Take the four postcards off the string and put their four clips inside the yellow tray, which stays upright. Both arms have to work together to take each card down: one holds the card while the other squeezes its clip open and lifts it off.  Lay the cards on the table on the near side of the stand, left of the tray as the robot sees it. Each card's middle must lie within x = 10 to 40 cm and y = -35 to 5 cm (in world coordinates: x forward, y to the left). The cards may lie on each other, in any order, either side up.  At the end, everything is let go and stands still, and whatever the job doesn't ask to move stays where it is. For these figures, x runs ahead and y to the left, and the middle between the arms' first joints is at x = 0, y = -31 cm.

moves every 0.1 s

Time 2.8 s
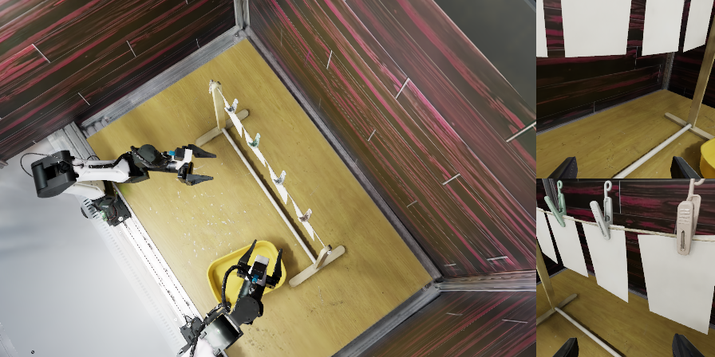C577 R498820281533512594594501467064 L458860342599493489488495401064

R486478510500491499500 L513472479504517489500
R487480509500492499500 L510474482503515490500
R490487505500494499500 L504477487502510491500
R492496502499496500500 L499483491501506493500
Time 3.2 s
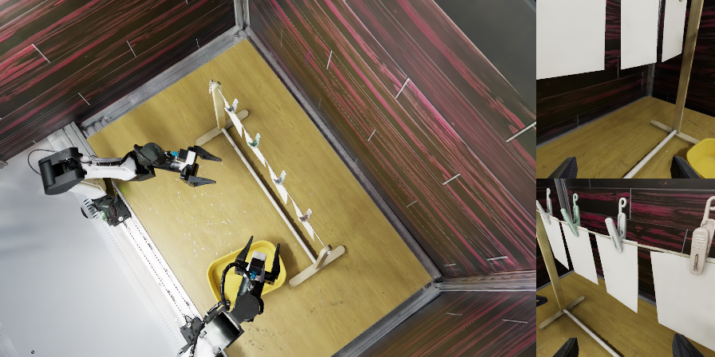C577 R497816283528512595596500472064 L461857339597488477477497403064

R494498501499497500500 L500486495501504495500
R494496501 L501489497501503496500
R495495501 L501490498500502497500
R496495501 L501492499
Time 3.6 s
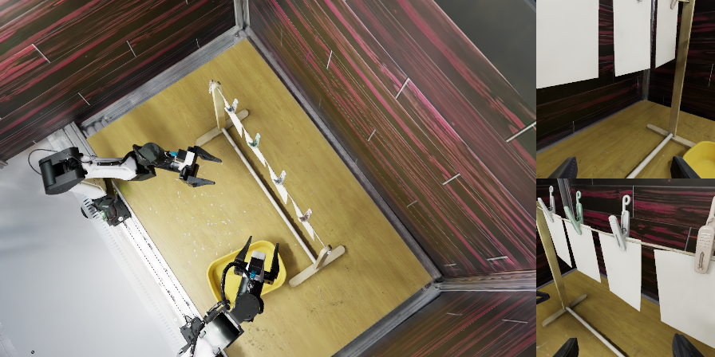C577 R496815283527513596596500473064 L461855338596486475474498403064

R497496501 L500494499
R498499500 L500497500
hold
hold
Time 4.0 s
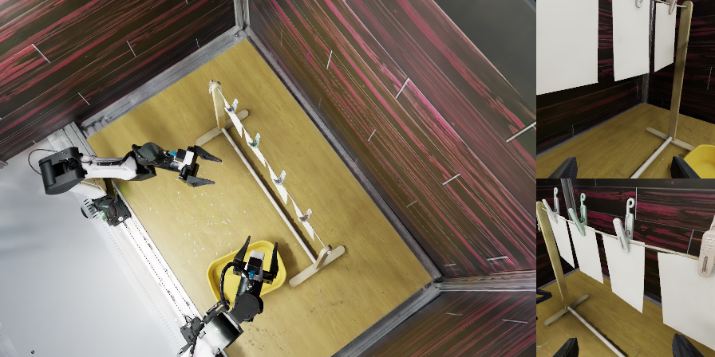C577 R495815283525513596597500474064 L461853337595484474474499403064

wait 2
R499495509499496498500 L510496495499504499491
R498490518498492496500 L520492491498509498491
R499486530497488493494 L532489486497514497490
R499486535496486492494 L535487483496518496495
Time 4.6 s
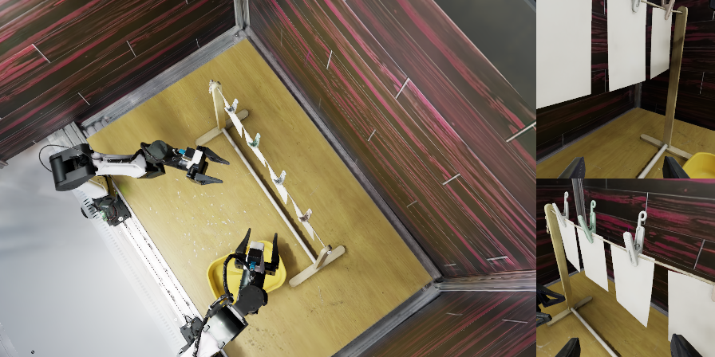C577 R495811290518513597598495482060 L469851336593482467466497406052

R498492525496489494500 L524490485497514497500
R498492526495488494500 L523489486497515496500
R499491527495488494500 L523488486497516496500
R499492526496489494500 L523491489497514496500
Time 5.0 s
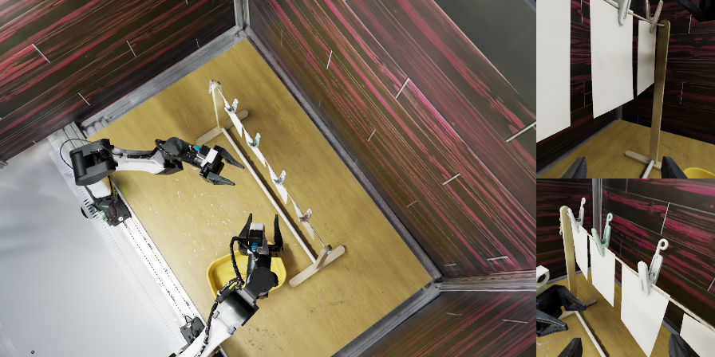C577 R496805300507515599599487495058 L479847333586476454452497412051

R501499524495490496500 L520494490496514498500
R501503520495491497500 L516495490496513498500
R502499519496492497500 L517494492497512498500
R501501516497493498500 L515497492497510498500
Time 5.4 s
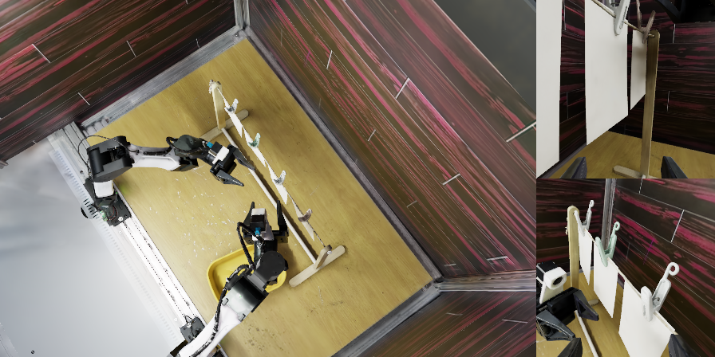C577 R497803307500518598598483503058 L485844331578471445442496419051

R499504510497495500500 L509500494497507500500
R499504508497496500500 L507502495497506500495
R500503507497497500500 L507502496498506501495
R501502509498497500500 L509502497498506500500
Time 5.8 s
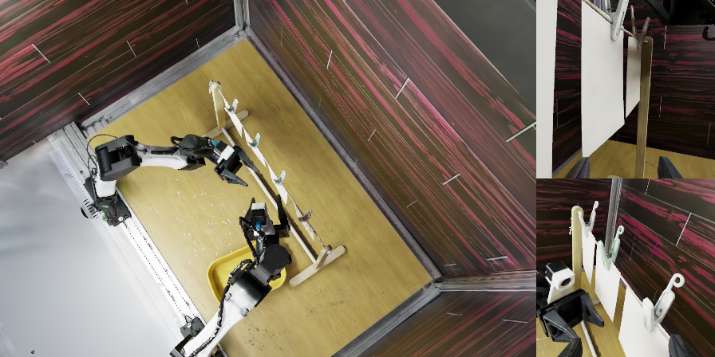C577 R497802309496519598598481507058 L488842330574468441437497423046

R502504509498497500500 L510503497498505501500
R502505509497497500500 L509504497498505501500
R503505509497497500500 L510504497498505502500
R502505507498498501500 L507505498498504502500
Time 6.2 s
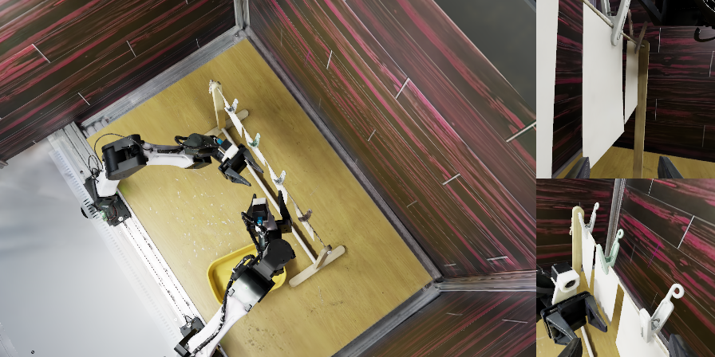C577 R498802311495520598597480510058 L490841329571466438433497426046

R500506504498498502500 L505506498498502503500
R500507502 L503507498498501503500
R500506502 L503507499499500503500
R501506503 L503507499
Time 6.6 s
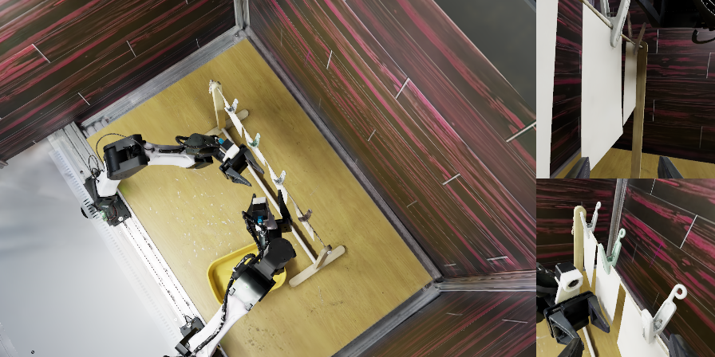C577 R498802312493520598597480511058 L491841329570466437432497427046

R501505503 L503508500499500503500
R501505502 L503508500
R501503501 L503507500
L503507500
